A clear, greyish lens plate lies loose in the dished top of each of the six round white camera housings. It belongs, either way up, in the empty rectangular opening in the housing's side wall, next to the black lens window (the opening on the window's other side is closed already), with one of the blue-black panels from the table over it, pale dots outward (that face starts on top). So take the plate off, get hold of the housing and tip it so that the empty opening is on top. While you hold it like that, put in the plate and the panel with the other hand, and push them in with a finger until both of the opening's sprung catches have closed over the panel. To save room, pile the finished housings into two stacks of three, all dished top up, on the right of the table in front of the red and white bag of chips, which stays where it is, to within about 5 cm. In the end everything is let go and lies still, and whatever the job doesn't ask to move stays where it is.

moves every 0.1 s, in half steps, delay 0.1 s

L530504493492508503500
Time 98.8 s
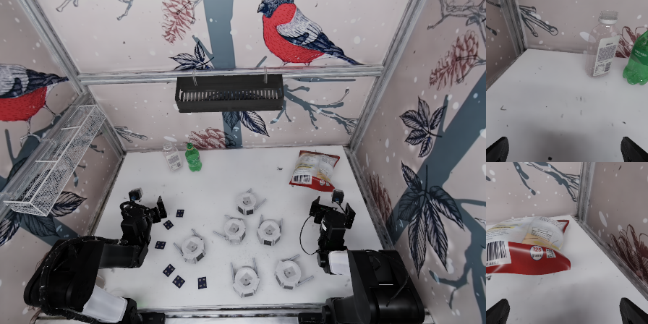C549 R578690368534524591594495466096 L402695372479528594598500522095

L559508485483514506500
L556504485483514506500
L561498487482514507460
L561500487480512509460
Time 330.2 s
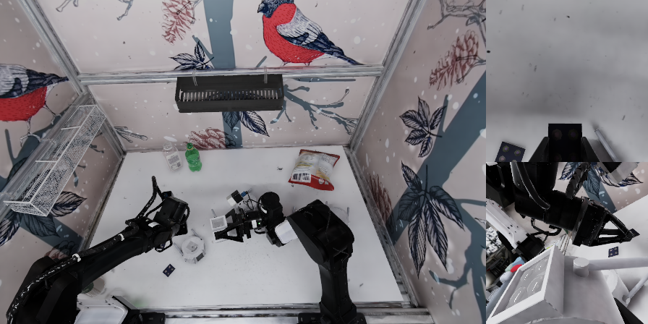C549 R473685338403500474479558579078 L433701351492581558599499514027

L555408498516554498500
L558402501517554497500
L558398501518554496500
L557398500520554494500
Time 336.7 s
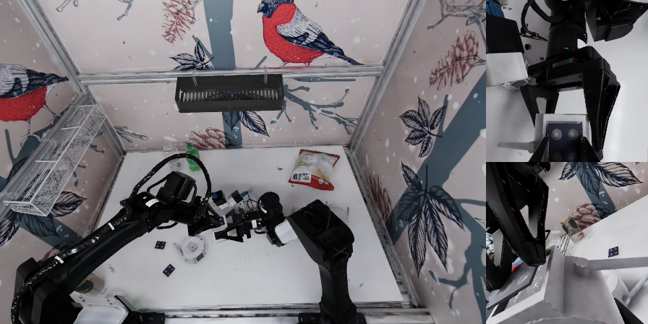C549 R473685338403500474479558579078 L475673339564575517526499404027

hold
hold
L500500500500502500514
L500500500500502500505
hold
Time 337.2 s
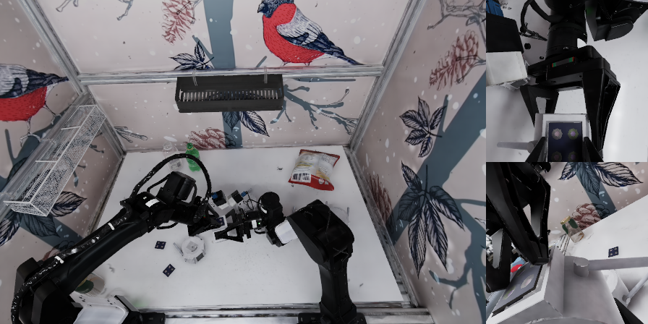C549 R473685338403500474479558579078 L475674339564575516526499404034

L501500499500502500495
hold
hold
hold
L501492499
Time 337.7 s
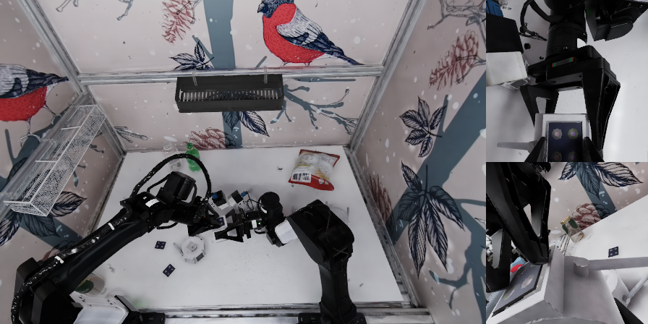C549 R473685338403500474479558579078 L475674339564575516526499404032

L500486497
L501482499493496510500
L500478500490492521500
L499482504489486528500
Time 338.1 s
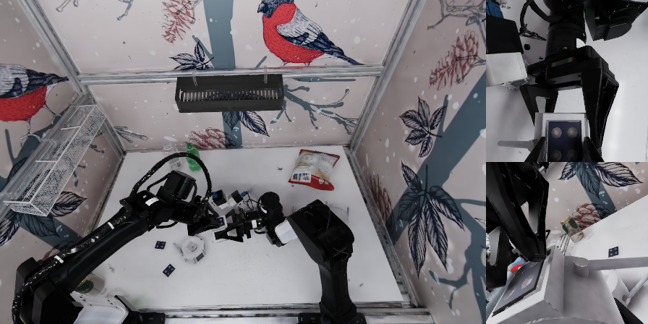C549 R473685338403500474479558579078 L475672340563576516526498403032

L493496499485484535500
L486510494482480538475
L482516496482478541475
L480516494486482531489
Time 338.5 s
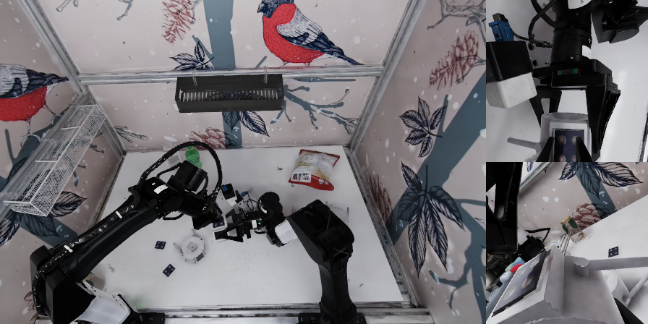C549 R473685338403500474479558579078 L478669341552584515530498405012

L479512493492486523500
L479508493494490514500
L484502496496492510500
L491498497497494506500
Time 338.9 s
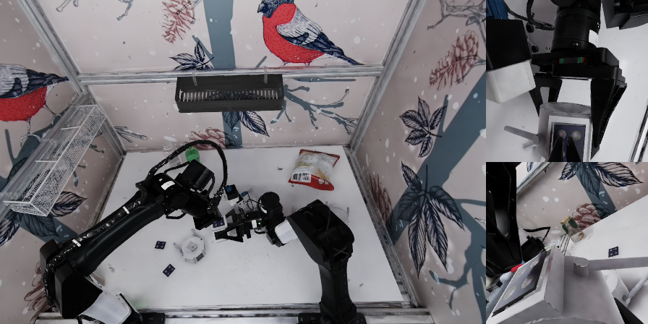C549 R473685338403500474479558579078 L476671340543589513534497406005

L493496499499494504500
L496498499
hold
hold
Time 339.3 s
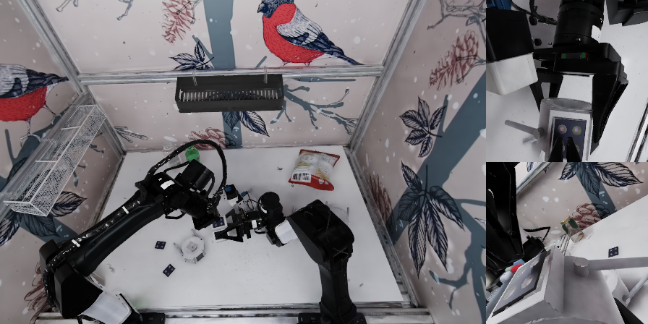C549 R473685338403500474479558579078 L475671340541590513537497407005

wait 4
L504508501
L506516500500504497500
L506522500
L506528500
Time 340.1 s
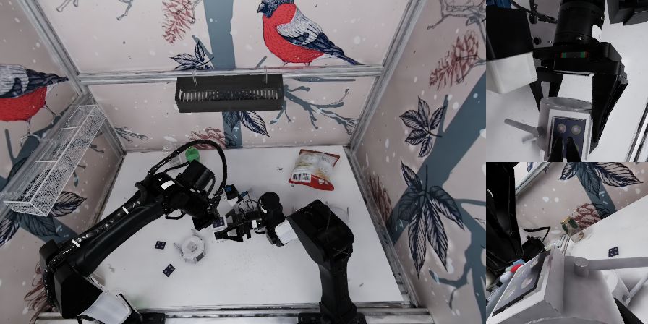C549 R473685338403500474479558579078 L475671340540591513537497407005

R500492503506500503490 L496542493494502506500
R501486504509500506490 L487550487490502510500
R500486506509500506490 L487546487492502509500
R500480506513500507490 L480552483489500514500
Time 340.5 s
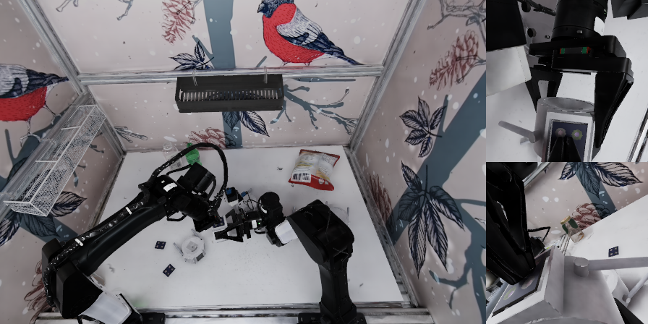C549 R473685338403500474479558578078 L475674340540591512537497407005

R500474508518500510490 L473560479485500519500
R499468510523502511490 L467564473482500521500
R499466510524502513490 L469562472482500521500
R499468510526500514490 L466566469480500523500
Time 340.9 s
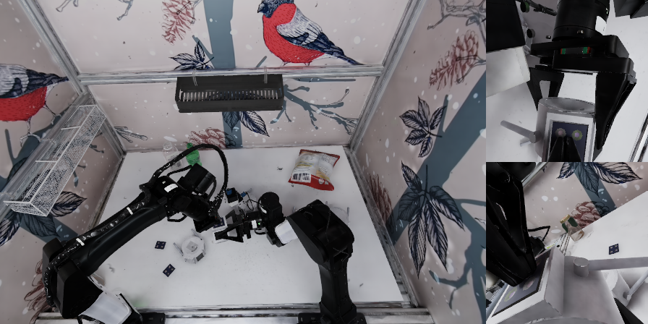C549 R473686338403501474480561577078 L475675340539591513537497407005

R499468510527500515490 L463568469479500524500
R499470510530502515490 L460572466476500527500
R499468510531502517490 L457574464475500528500
R500468508533502518490 L454578461473500530500
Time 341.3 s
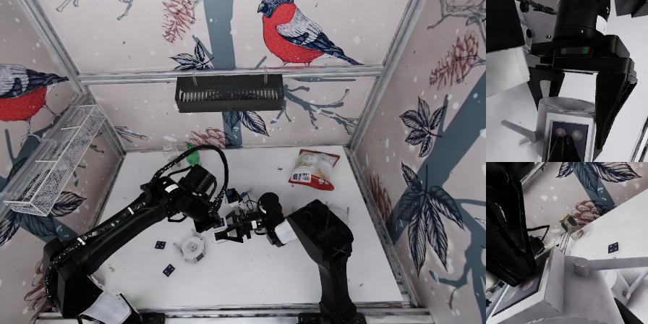C549 R473687338403501474480561577078 L475676340539591512537497407005

R499468507533502518490 L450580459472498531500
R499466507533502518490 L450578459473500530500
R500462508533500518490 L450572459473500530500
R499458510533500518490 L452570461475500528500
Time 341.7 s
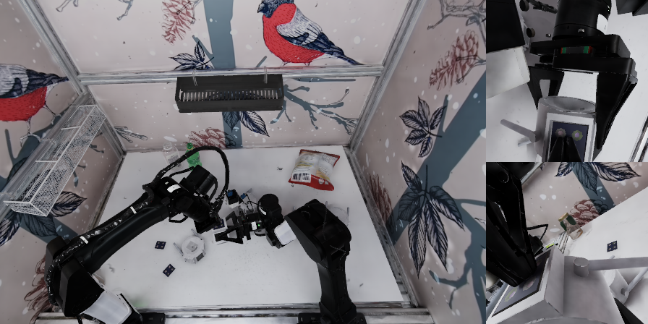C549 R473688338403501474480561577078 L475677340538592511537496407005

R500456508533500518490 L452568461475498528500
R500456508533500518490 L452568461475498528500
R500456508533500518490 L452568461475498528500
R497458506531500517490 L452568461475500528500
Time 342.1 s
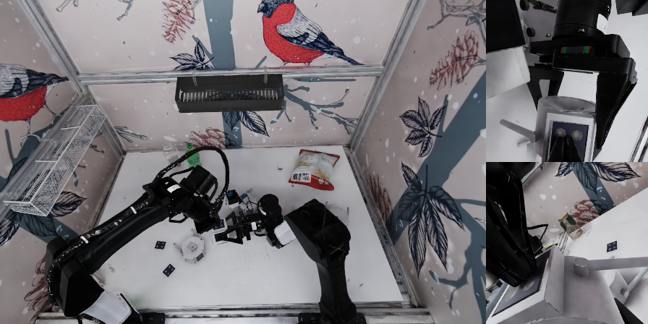C549 R473688338403501474480560578078 L475678340538592511537496407005

R497458506530500515490 L453566462475500528500
R499466504524500513490 L456562465478500526500
R499466504521500513490 L456562465478498526500
R499468504520498511490 L456564465476498527500
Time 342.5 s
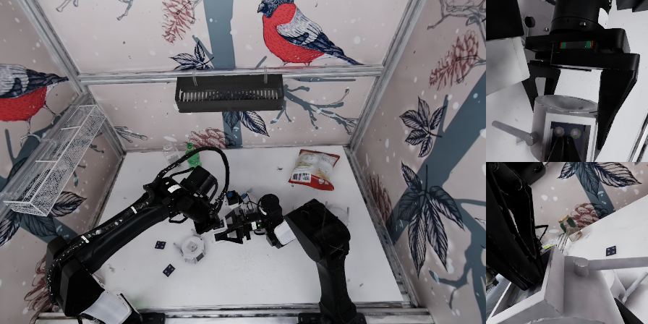C549 R473687338403500475479556580078 L474678339537592510537495407005

R499470504518498510490 L456566465476498527500
R499474501514498508490 L454570464475500528500
R497480500510500507490 L453574462475500528500
R499484499507500504490 L452578461473498530500
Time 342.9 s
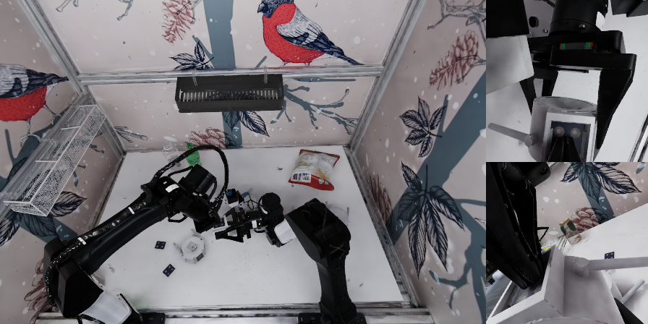C549 R473685339403499475477551583078 L475676340539591512537496407005

R500488500506500503490 L452582461472498531500
R500490500 L452584461472498531500
R500490500 L452586461472498531500
R499494499494500497490 L466560472480500523500
R500498497486500494490 L481536482489502511500
R501500496482500490490 L490524487492502506500
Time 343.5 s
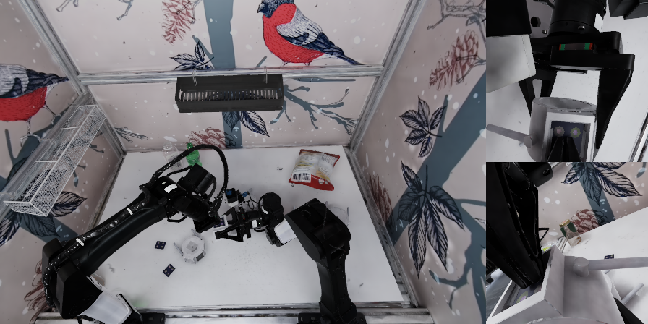C549 R473684339403498474477549584078 L475675340540591513537497407005

R500506494477500489490 L497498492494504503500
R501516493476500487490 L500476494496504501500
R500530492472498486490 L500474494496504501500
R500548489466500483490 L499474496494504503500
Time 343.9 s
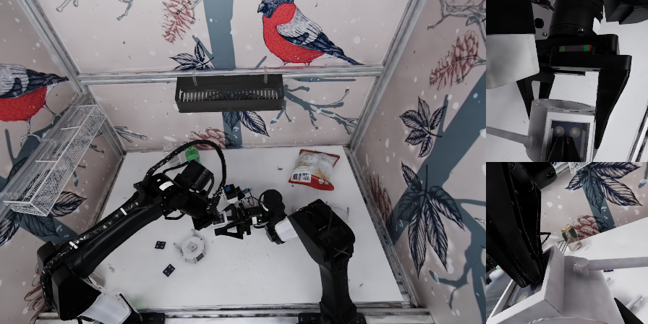C549 R473678340403496474475543587078 L475669340542590515537498407005

R503566486457498478490 L497472494493504504500
R501578484453498473490 L493456493493514507530
R501586487449500472490 L486438492496524507530
R520586491446514466490 L455456492500534508515
